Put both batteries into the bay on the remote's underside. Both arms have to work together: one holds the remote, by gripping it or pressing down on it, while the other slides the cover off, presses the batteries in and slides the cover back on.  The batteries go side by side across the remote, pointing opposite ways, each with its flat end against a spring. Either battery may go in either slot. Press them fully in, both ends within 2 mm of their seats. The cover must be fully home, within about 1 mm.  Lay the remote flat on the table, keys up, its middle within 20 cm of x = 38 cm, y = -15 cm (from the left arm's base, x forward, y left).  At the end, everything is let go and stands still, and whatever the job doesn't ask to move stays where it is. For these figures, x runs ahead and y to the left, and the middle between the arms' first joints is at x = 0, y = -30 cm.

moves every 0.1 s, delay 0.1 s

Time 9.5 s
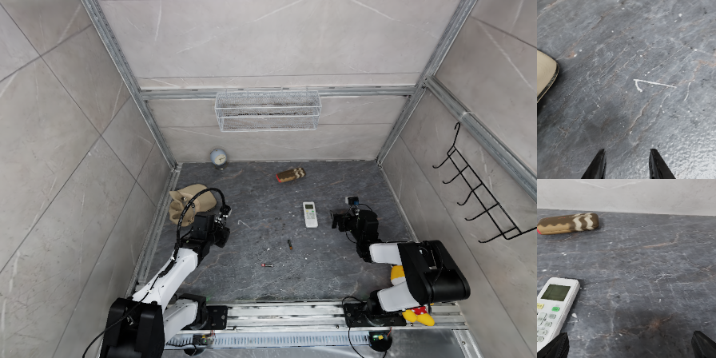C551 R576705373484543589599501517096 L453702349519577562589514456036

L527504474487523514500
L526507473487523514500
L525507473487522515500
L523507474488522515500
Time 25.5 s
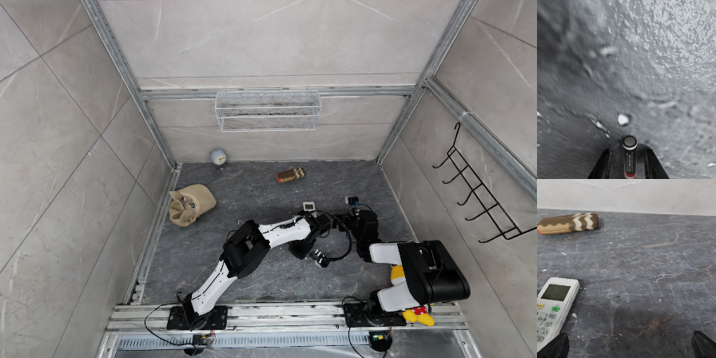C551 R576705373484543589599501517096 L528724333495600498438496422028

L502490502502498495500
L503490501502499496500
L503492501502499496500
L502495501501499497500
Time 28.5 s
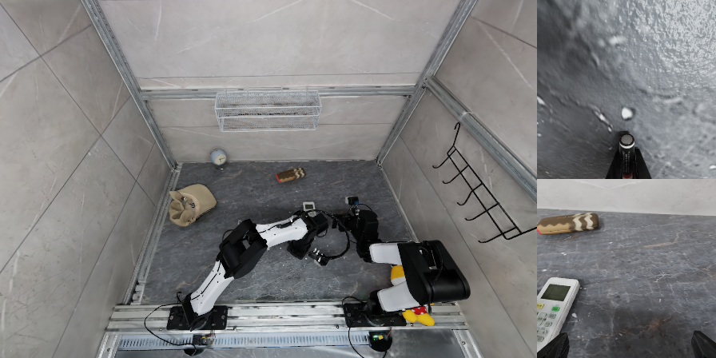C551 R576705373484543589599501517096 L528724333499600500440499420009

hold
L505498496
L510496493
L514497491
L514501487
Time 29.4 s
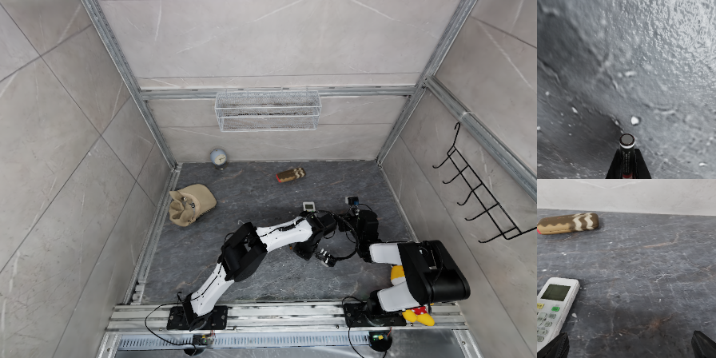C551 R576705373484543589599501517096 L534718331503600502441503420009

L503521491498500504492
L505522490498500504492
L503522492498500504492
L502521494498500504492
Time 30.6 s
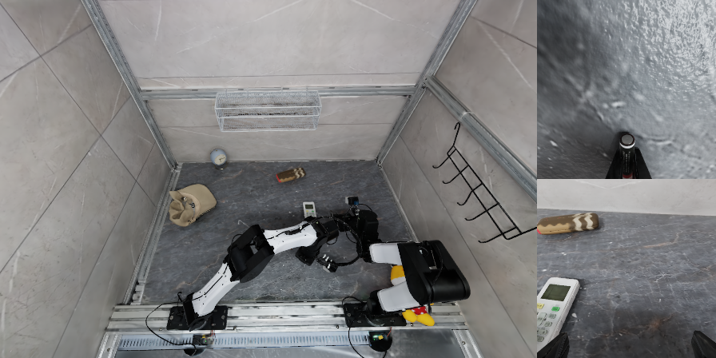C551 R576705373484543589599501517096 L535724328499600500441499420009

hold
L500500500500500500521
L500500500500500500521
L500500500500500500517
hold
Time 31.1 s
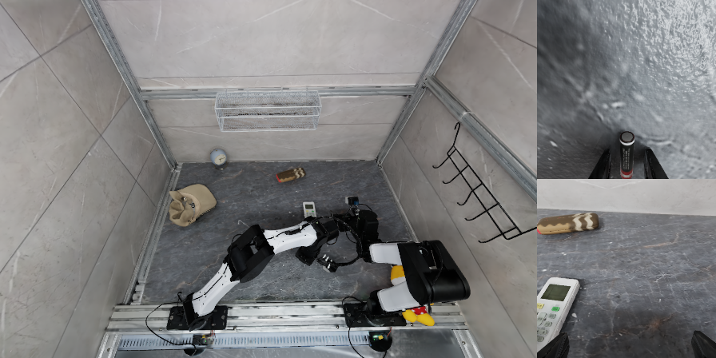C551 R576705373484543589599501517096 L535724328499600499441499420028

hold
hold
R492499501492500501488 L500486500
R484497502484499503488 L500472500
R478494503477499504493 L499465502500496497540
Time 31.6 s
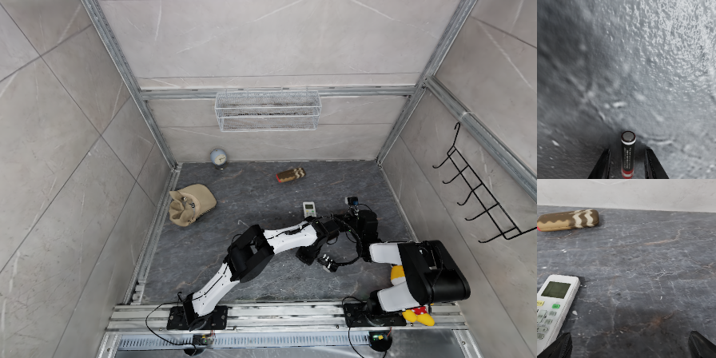C551 R575706373483547587598502518088 L536723328499600500441499420028

R477494502474500504500 L495465502499492496540
R479505495469502503500 L488471502498485493540
R479516488465503502500 L487471504499479489524
R480521486463504500500 L486473507499475487515
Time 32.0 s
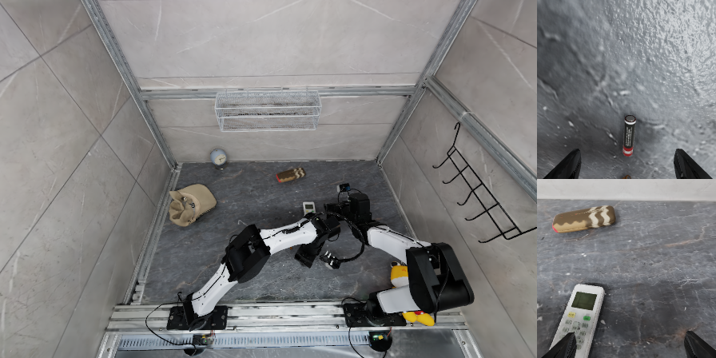C551 R566699378479560577598509520085 L535717327502600498446499416082

R481524485462504499500 L490475511499473485500
R482523485462504497500 L495477512499473483500
R482521484463505496500 L495480511498473483500
R482520483464505494500 L496479511498474482500
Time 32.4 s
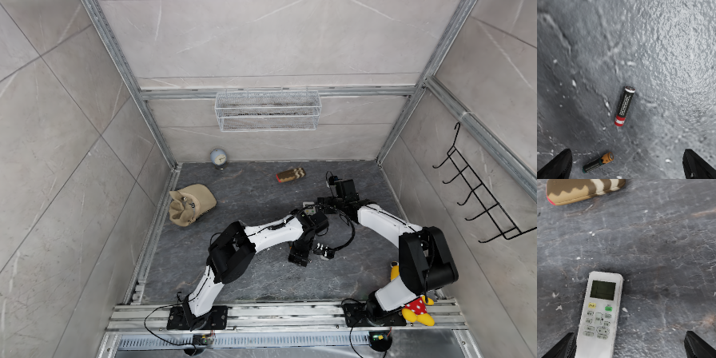C551 R558701380480581556598514516085 L530713328512599497469501405091

R482520480465505492500 L497478512498474481500
R484521479465505491500 L498477512498474481500
R485521479465505489500 L498477513497474480500
R486521478465505487500 L498477513497474480500
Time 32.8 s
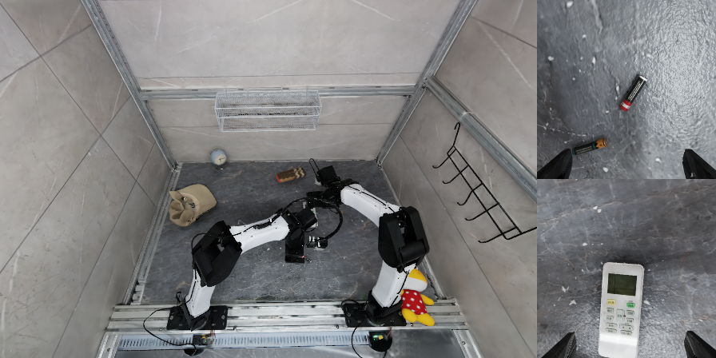C551 R549705381485594532599512510085 L526711330525597499494500400091

R487521477465505486500 L497478513496474480500
R495516474472505488500 L498477513496475480500
R504511471478504490500 L498476514496475479500
R511505470484503492500 L498476514496476479500
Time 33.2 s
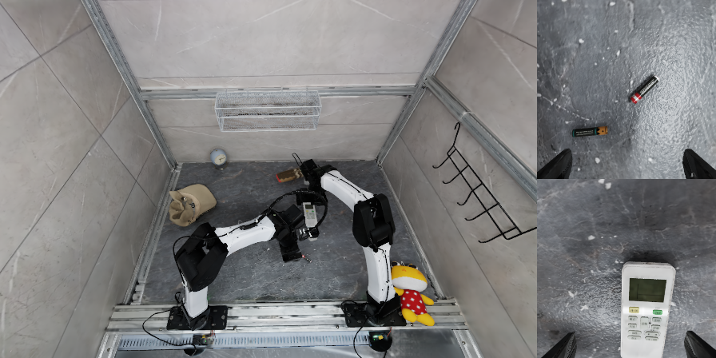C551 R541710382494599510600505506085 L522708332538593501518494402091

R510501479489502494500 L497476514496476478500
R509502485492502495500 L498475515495476478500
R508503487493502496500 L497475515495477477500
R507503487493502496500 L498474516495477477500
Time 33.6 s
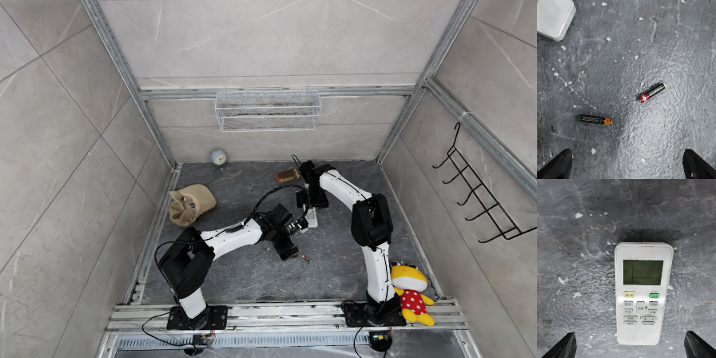C551 R542710378497600504600503504085 L519706334550586505540483410091

R506503489494501497500 L497474515495478477500
R504503492496501497500 L497473516495479476500
R503502495497500498500 L496473516495480476500
R502501497 L495473517494480475500
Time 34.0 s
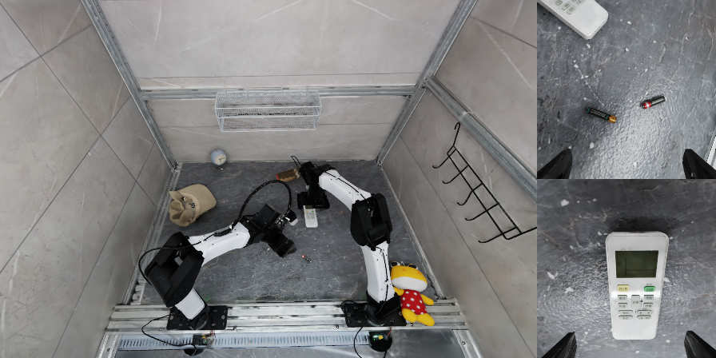C551 R544711376500600500600500503085 L515704336562578511555467423091

L495472517494481475500
L495471516494482474500
L495470516494482474500
L494469516494483473500
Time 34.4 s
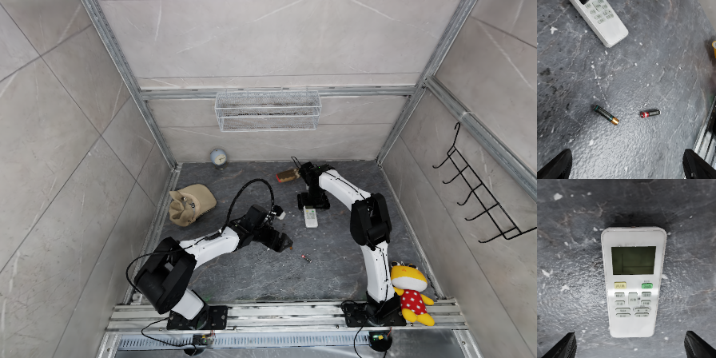C551 R544711376501600498600499503085 L511702339572568517563449441091

L493469517495484473500
L492468517495485473500
L491467516495486472500
L490466516495487472500
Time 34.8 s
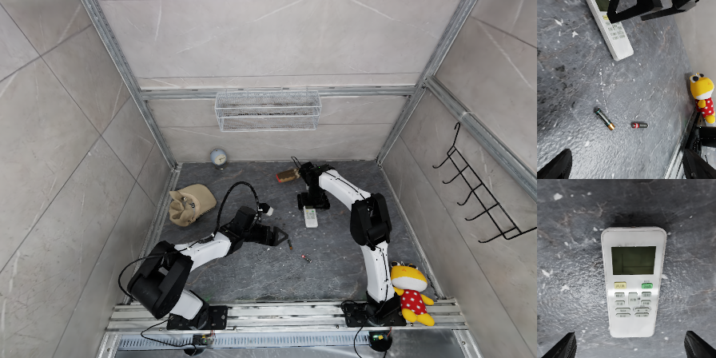C551 R544711376501600498600499503085 L507700342580555524560430461091

L489466516495488471500
L488465516495490471500
L487465516495491471500
L486468515494493471500
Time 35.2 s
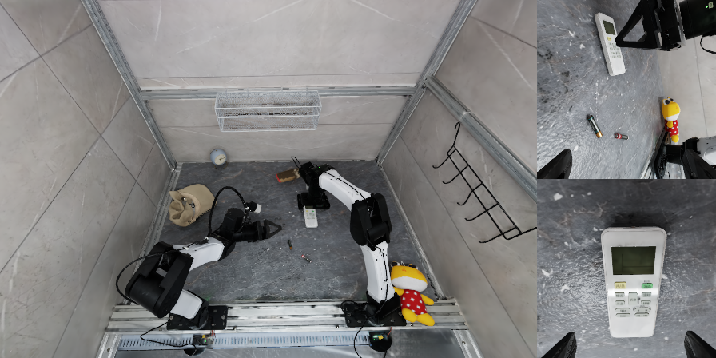C551 R544711376501600498600499503085 L502696346587539531547414479091

L484471514493494472500
L484473512494496474500
L486471510496497477500
L488472507499499480500
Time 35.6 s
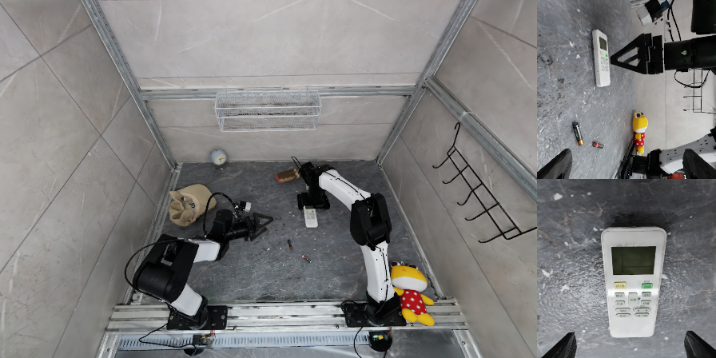C551 R544711376501600498600499503085 L497694351591523536526404496091

L491474504501500484500
L492478502502500487500
L492481501502500489500
L491483502502500490500
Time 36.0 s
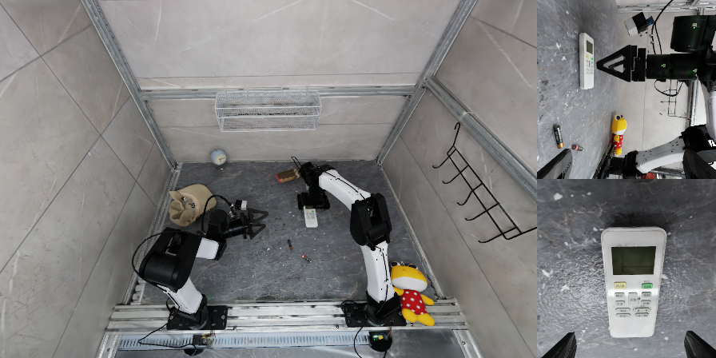C551 R544711376501600498600499503085 L494690353592512536512401503091

L489485503502500491500
L489486503502500491500
L492486501503500493500
L495487499505500495500
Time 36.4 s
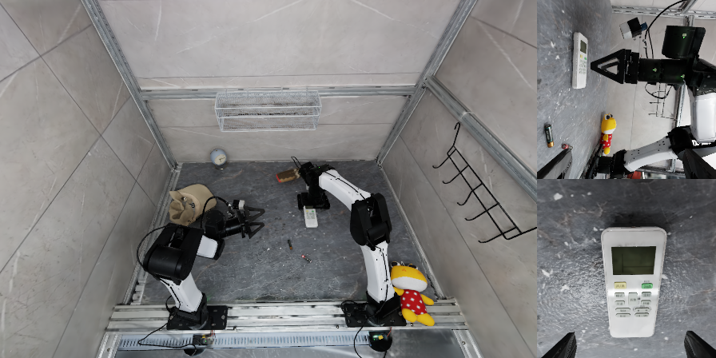C551 R544711376501600498600499503085 L492689354593507536504400508091

L497487498506500497500
L497489499506499498500
L496491500506499498500
L496491500506499499500
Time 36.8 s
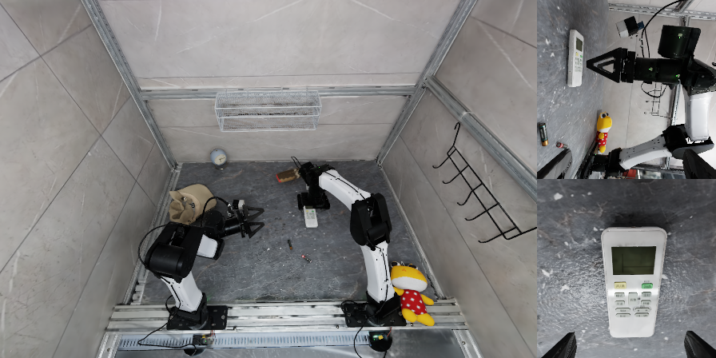C551 R544711376501600498600499503085 L492688354594505535502400508091

L497492500506499499500
L498495499504499499500
L499496499503499500500
L499497500
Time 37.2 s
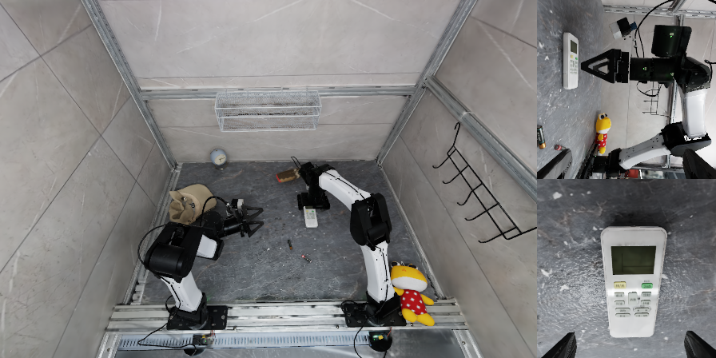C551 R544711376501600498600499503085 L491686354593502536501400504091

hold
hold
hold
hold
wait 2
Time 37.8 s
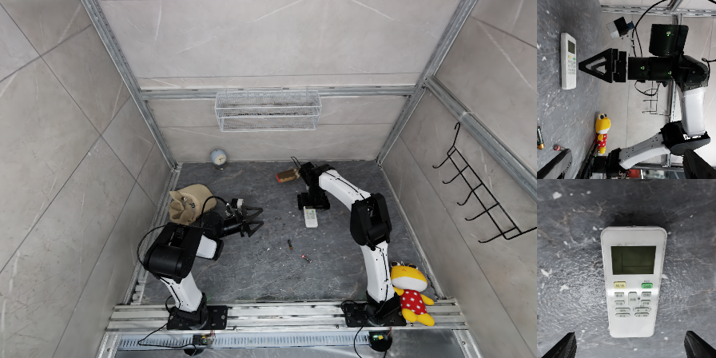C551 R544711375501600498600499503085 L491685354593502536501400503091

L500502500
L500502500
hold
hold
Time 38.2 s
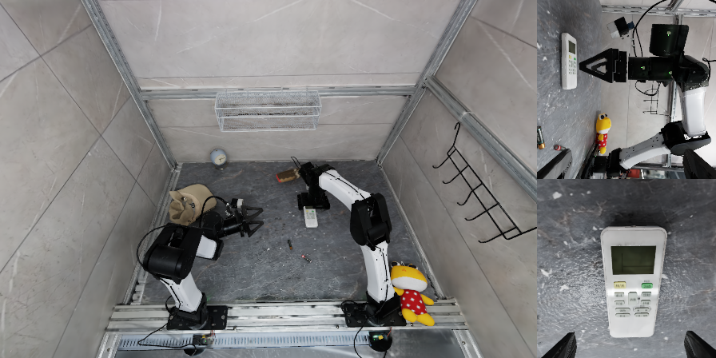C551 R544711375501600498600499503085 L491686354593502536501400503091

hold
R501510501
R502518501500501500500
R502523502
R500520505502501501500
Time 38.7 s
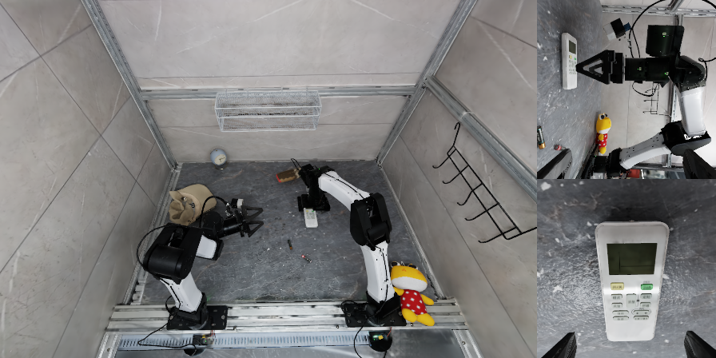C551 R545714374501600497600499503085 L491686354593502536501400503091

R499518507
R499517507
R499516506
R500515506
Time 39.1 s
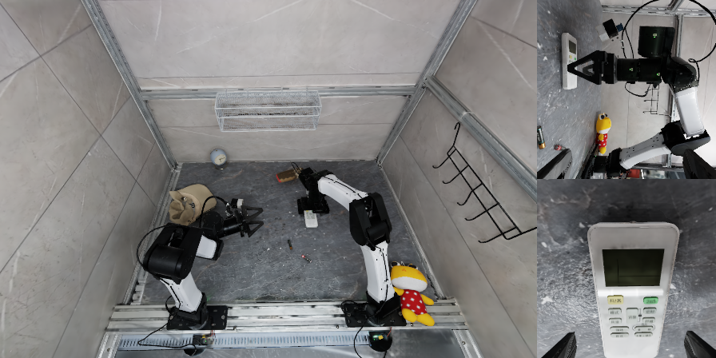C551 R545718374501600498600499503085 L491686354593502536501400503091

R500516505
R501517504
R501516504
R501513503
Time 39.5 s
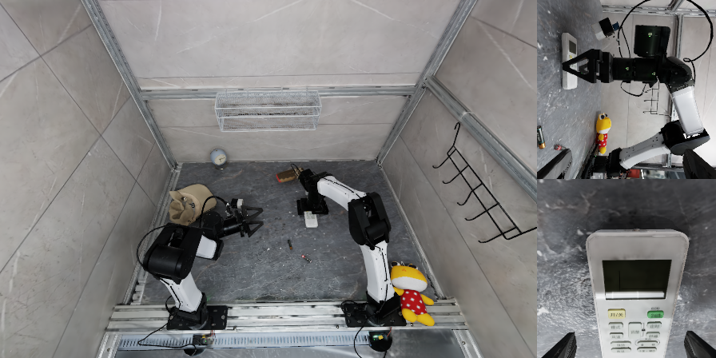C551 R544721375500600499600500503085 L491686354593502536501400503091

R501509503
R501507503
R501507502
R502507502
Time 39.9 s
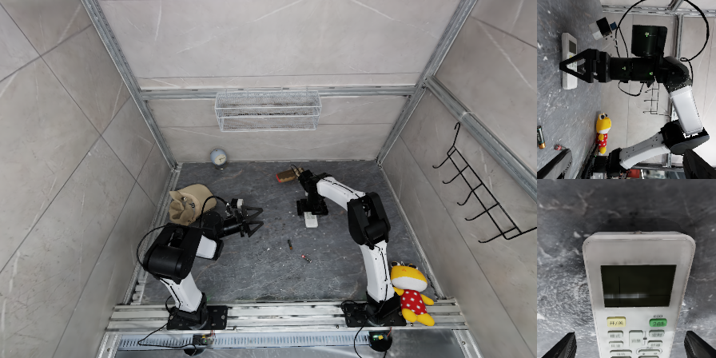C551 R544722375500600499600500503085 L491686354593502536501400503091

R502506502
R501504501
hold
hold
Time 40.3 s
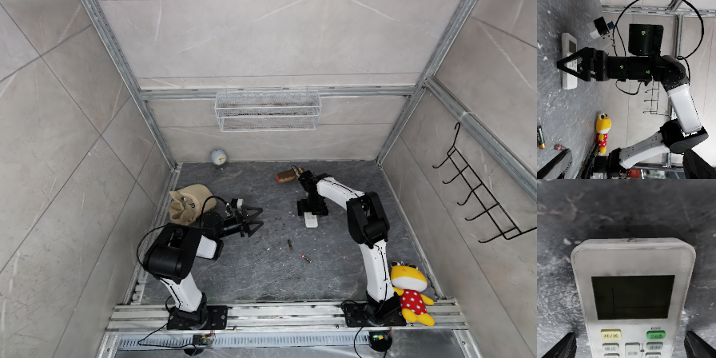C551 R545724376501600499600499502085 L491686354593502536501400503091

hold
hold
R499499500500500500460
R499499500500500500460
R499499500500501500475
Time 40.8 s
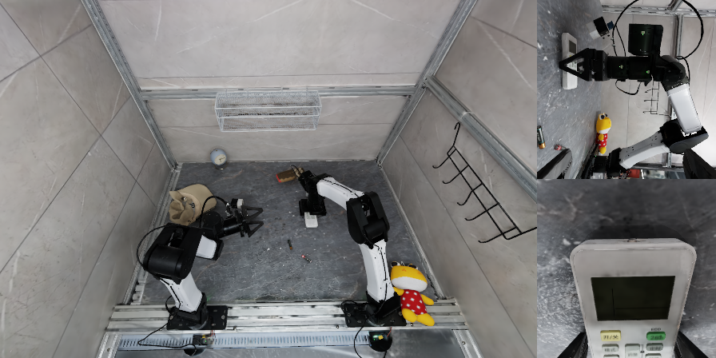C551 R545724376501600499600499502060 L491686354593502536501400503091

R499499500500501500489
R499499500500500500490
R499500500500500500490
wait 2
R500484500 L500499500
R500470500 L500498500
R498460501502497502490 L500497500
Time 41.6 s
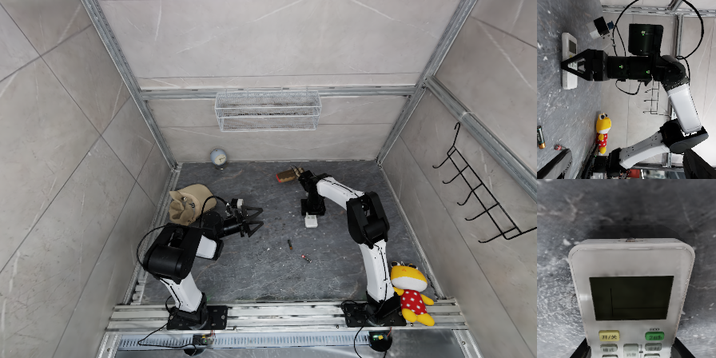C551 R545723376501600499600499502054 L491686354593502536501400503091

R496457501505494503490 L500497500
R494461498509488506490 L500496500
R490460498513482509490 L500496500
R488462499517478510490 L500496500
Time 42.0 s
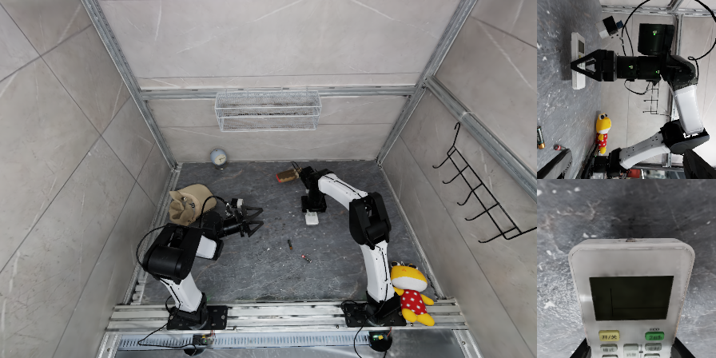C551 R545717375499600500600501507054 L491685354593502536501400503091

R484466503519476511490 L500496501
R481470506521474511490 L501496501
R480471507522474511490 L501496501
R480471508523474510490 L501496501
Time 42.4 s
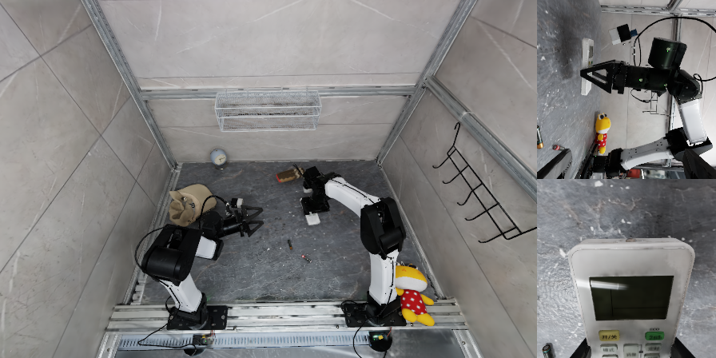C551 R543711373490599510596507527054 L491685353593502536501400503091

R479468510524474510490 L500496501
R478467511526474510490 L500496501
R478468511527474509490 L501496501
R478468510527474508490 L501496502
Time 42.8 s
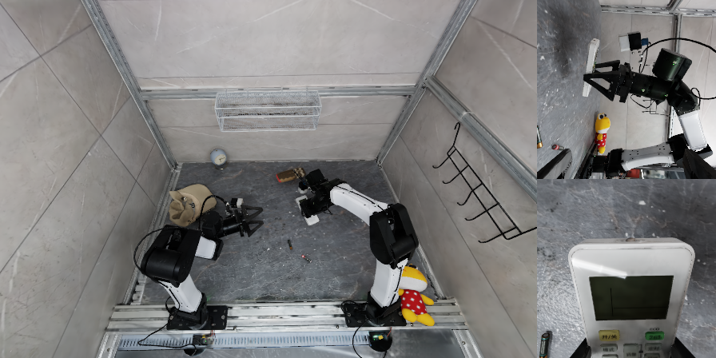C551 R539708372480596521587508548054 L491684353593502536501400503091

R477467512528474508490 L501497502
R477466512529475508490 L500497502
R478465511529475508490 L500497502
R477464511530475507490 L500496502
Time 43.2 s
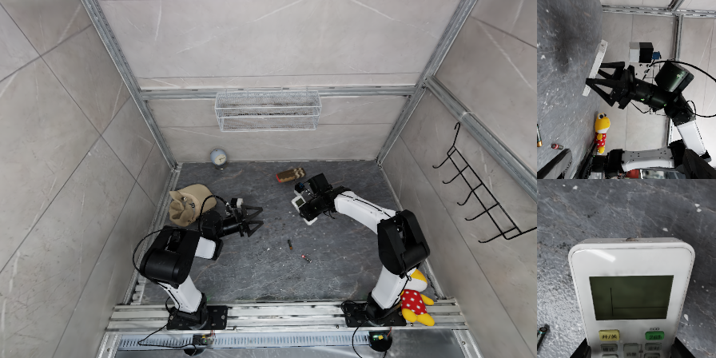C551 R536706371470590531574502567054 L491684353593503536501400504091

R476463512531476507490 L501497501
R476463512532476507490
R477463511533476507490
R477462511533477506490
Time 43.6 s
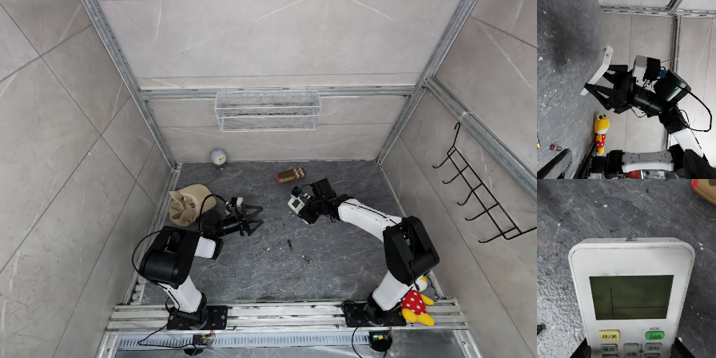C551 R533704371460583540559490580054 L491683354593502536501400504091

R477460511534478506490 L500500500501500499500
R476458511535478505490
R476458510536478505490
R477457510537479505490 L500502500
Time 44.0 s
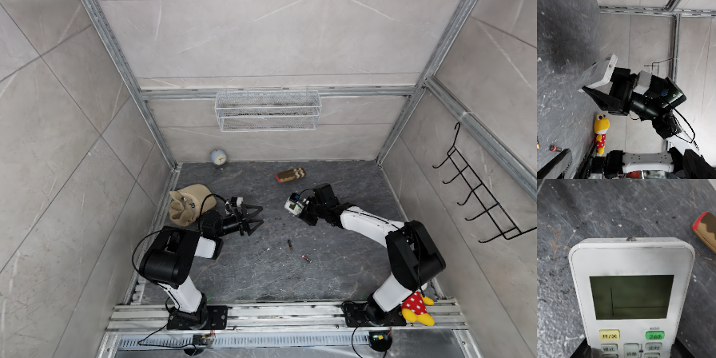C551 R529702370451574547543474586054 L491683354593502536501400502091

R477457509537480505490 L500504500
R477456509538480505490 L500505500
R477454509538481505490 L500505500
R477453508539481505490 L500504499
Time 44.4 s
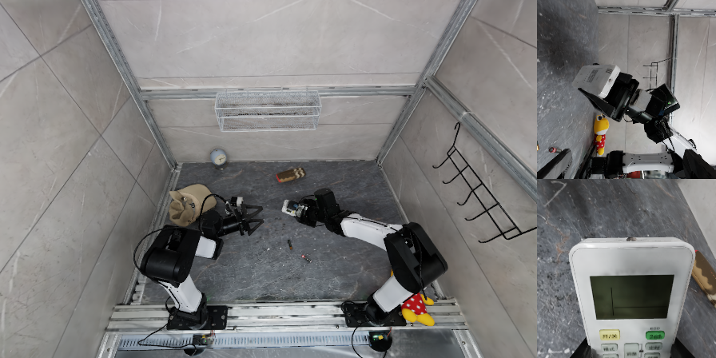C551 R526702370442563552527455585054 L491683354593501536500400502091

R478453507539482504490 L500503499
R478454506540483504490 L500504499
R479457505540483503490 L500504499
R480460504539484503490 L499504499
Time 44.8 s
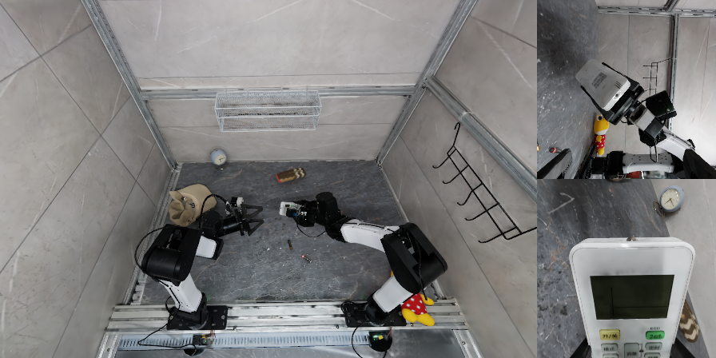C551 R522698371434549557514434574054 L491684354593501536500400502091

R481463503539485502490 L499504499
R481465502539486502490 L500504498
R481464501539487502490 L500505498
R482463501540487502490 L500505498
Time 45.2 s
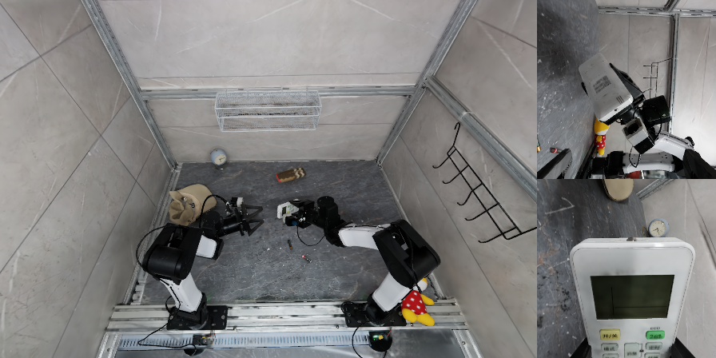C551 R518697371427536558504417556054 L491684354593501536500400502091

R483462500540488502490 L500506498
R487462499533491503490 L500505498
R487462498533492503490 L500504498
R487462497534492503490 L499504498
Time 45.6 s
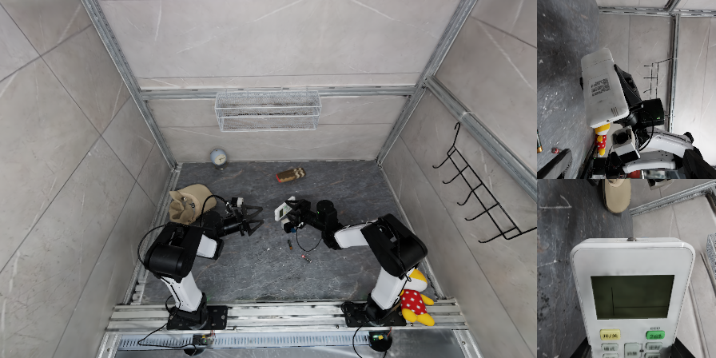C551 R515695371422524558497406535054 L491685354593501536500400502091

R490467497530493504490 L499504498
R492470496526494504490 L500504498
R493468496524495504490 L500503498
R495467497521496504490 L500502498
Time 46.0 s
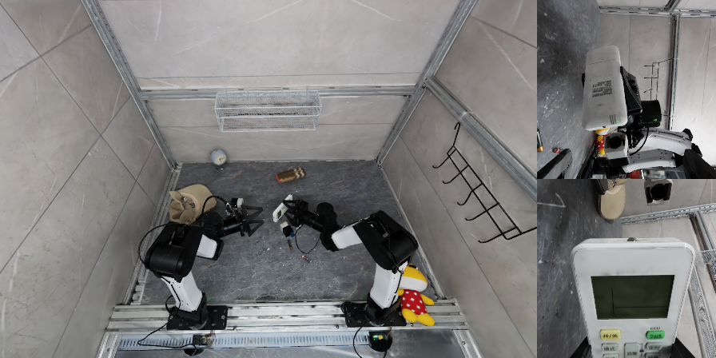C551 R512694371419515556495402518054 L491685354593501536500400502091

R496470497517497504490
R497472497514498505490
R497474497512498505490
R497475497511498505490
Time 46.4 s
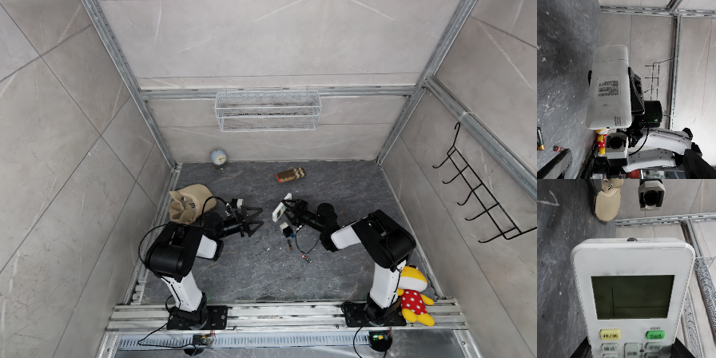C551 R512693371418511556494401511054 L491686354593501536500400503091

R498476497510499505490
R498478497509499504490
R499482498508499504490
R500485499506500503490
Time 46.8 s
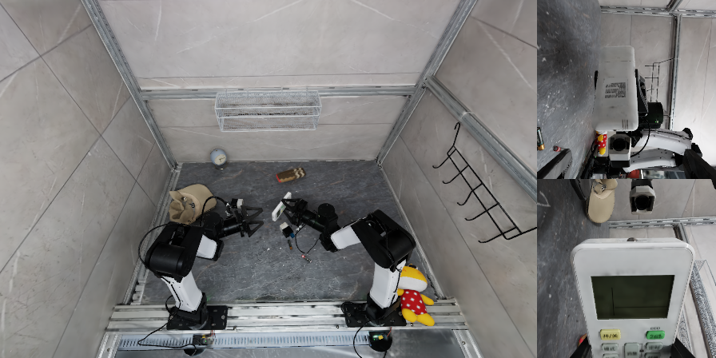C551 R511690371417506555496400506054 L491686354593501536500400503091

R501489500504500502490
R501494500
R501496500
R501497500
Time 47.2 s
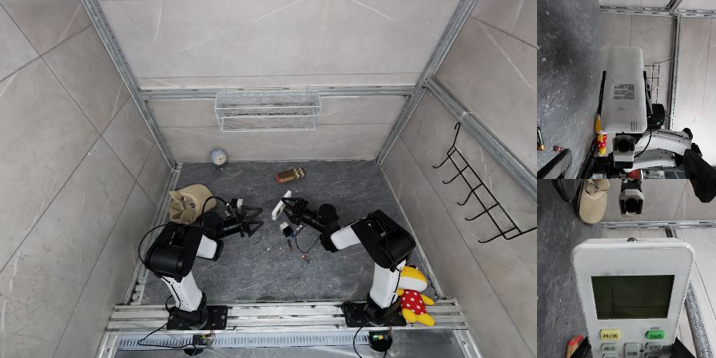C551 R511687371416503555498400502054 L491686354593501536500400503091

R501497500
R500497500
R500497500
hold
hold
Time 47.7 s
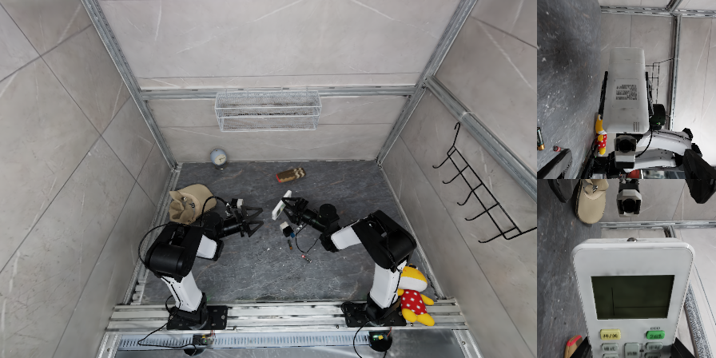C551 R511686371416502555499400501054 L491686354593501536500400503091

R500502501
R500502501
R500502501
R500502501
R500502501 L512499504
L521499508500500499500
L526499512
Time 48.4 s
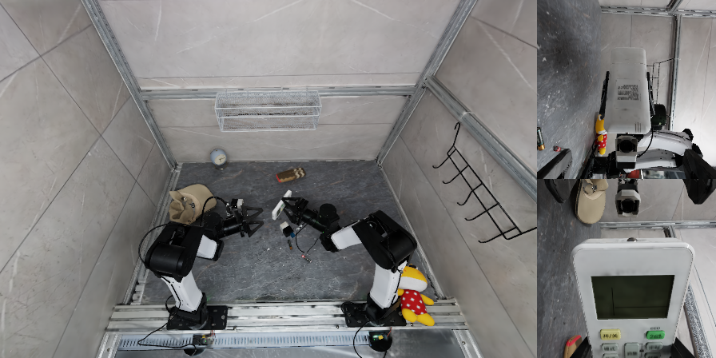C551 R511686371416502555498400501054 L492686354593502536500400503091

L521496513501498499500
L516494514502496499500
L513494513501496499500
L513495513501497499500
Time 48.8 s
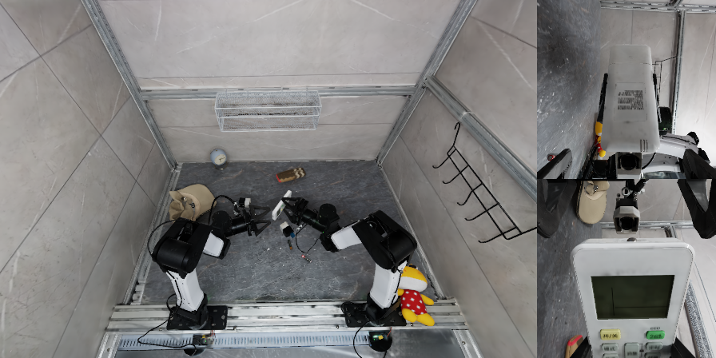C551 R511687371416503555498400502054 L499687355594501535500400503091

L512496512500497499500
L511496511
L510496509
L510496509
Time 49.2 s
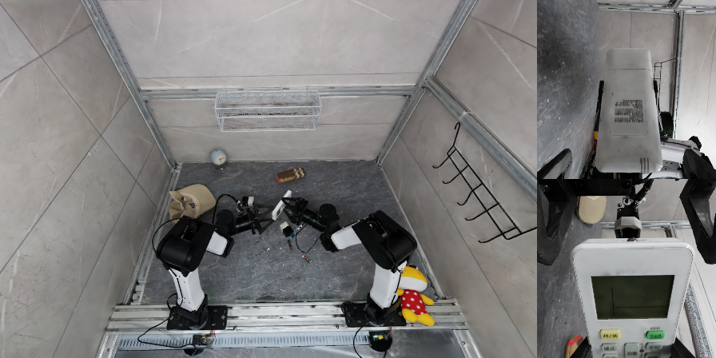C551 R511687371416503555498400502054 L502686357594501535500400501091

L510498510
L509499509
L506499508
L504498506
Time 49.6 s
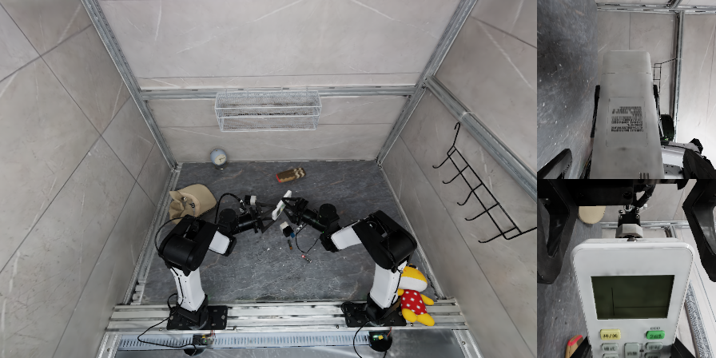C551 R511687371416503555498400502054 L504686358593500536500400501091

L503497506
L503497506
L503497506
L503497504
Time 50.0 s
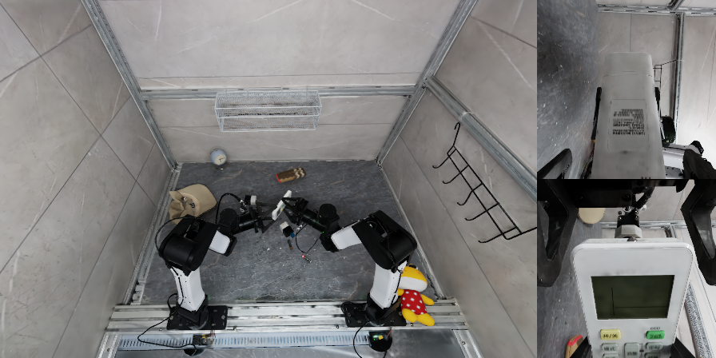C551 R511687371416503555498400502054 L504686359593501536500400502091

L502499502
hold
hold
hold
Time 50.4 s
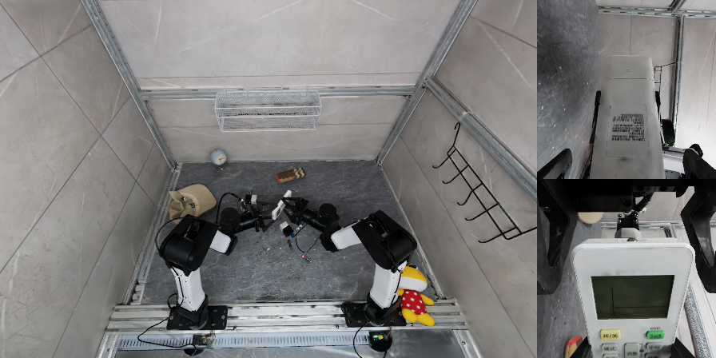C551 R511686371416502555498400502054 L505686360593501537500400503091

hold
hold
L500499500501500500460
L500499500501500500460
L500499500501500500466
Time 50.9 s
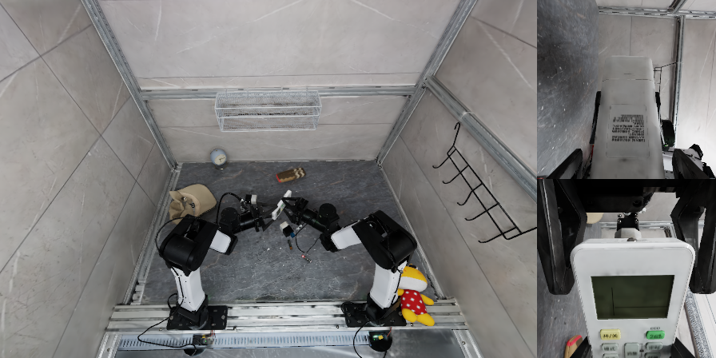C551 R511686371416502555498400502054 L505686360593501537500400503063

L500499500501500500486
L500499500501500500487
L500499500501500500487
L500499500501500500487
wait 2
R500501500500500500533
